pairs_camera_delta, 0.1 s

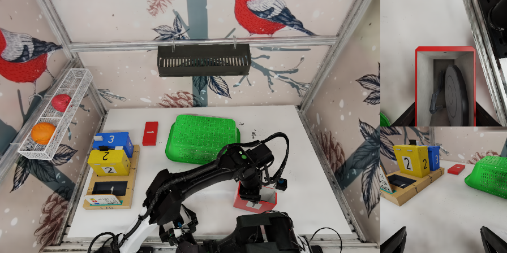R -67 325 777, -49 -56 67, 87 -40 30, 90. L 246 248 780, 44 65 62, -27 75 -60, 62. Camera 894, -3 -63 -78

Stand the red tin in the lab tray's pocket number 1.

R: position x=+0 y=+0 z=+0 rotation rx=+0.0 ry=+0.0 rz=+0.1 grip=+1 | L: position x=-36 y=-29 z=-21 rotation rx=-3.9 ry=-6.4 rz=-8.8 grip=-41
